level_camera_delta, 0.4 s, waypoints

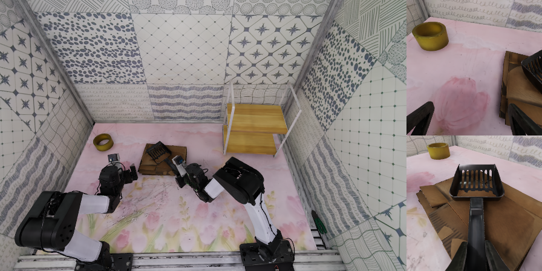R -112 852 503, -67 38 64, 69 0 72, 20. L -354 812 485, -15 44 88, 98 -4 19, 92. Camera 888, 2 76 65, 100 -2 0

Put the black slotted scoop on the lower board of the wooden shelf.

R505461496501500502489
